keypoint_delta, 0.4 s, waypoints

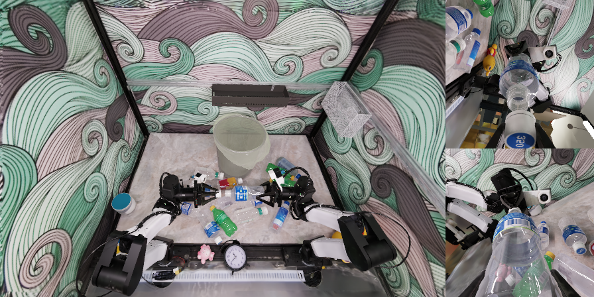R 162 701 344, -100 0 0, 0 51 86, 59. L -12 694 337, 100 3 6, 2 -97 25, 29. Camera 913, 2 77 64, 100 -2 0

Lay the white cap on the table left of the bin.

R525444479497529593516472527 L473502513482566560483506566
